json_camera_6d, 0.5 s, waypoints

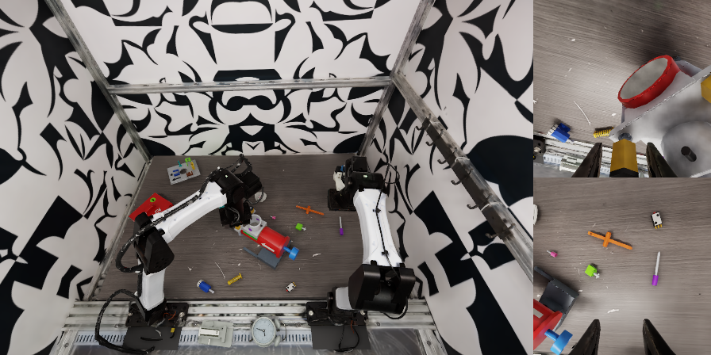R 240 97 819, -7 33 94, 100 5 6, 36. L -105 174 843, -1 63 77, 96 -20 18, 37. Camera 921, -2 -62 -78
{"right": {"position": [0.240, 0.097, 0.819], "rotation": [0.023, -0.943, 0.333, 0.997, 0.045, 0.060], "gripper": 0.036}, "left": {"position": [-0.105, 0.174, 0.843], "rotation": [-0.264, -0.748, 0.609, 0.964, -0.198, 0.176], "gripper": 0.037}}

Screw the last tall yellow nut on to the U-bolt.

{"right": {"position": [0.240, 0.097, 0.819], "rotation": [0.024, -0.941, 0.338, 0.997, 0.048, 0.062], "gripper": 0.035}, "left": {"position": [-0.105, 0.167, 0.838], "rotation": [-0.293, -0.746, 0.598, 0.956, -0.226, 0.187], "gripper": 0.033}}
